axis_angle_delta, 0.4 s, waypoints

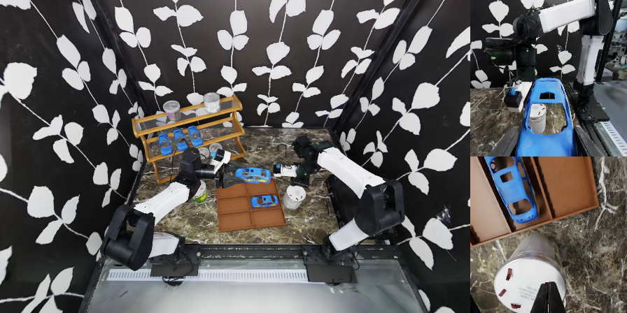R 264 -186 133, 2 15 -99, 98 -21 -2, 2. L 216 49 283, -9 -100 0, -100 9 3, 50. Camera -158 75 873, 61 0 -79, 1 -100 1

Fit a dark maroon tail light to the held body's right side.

right position: 1.0 4.3 7.6; rotation: 0.73 -0.52 0.44 48.1; gripper: 0.0
left position: 0.0 0.0 0.0; gripper: 0.7
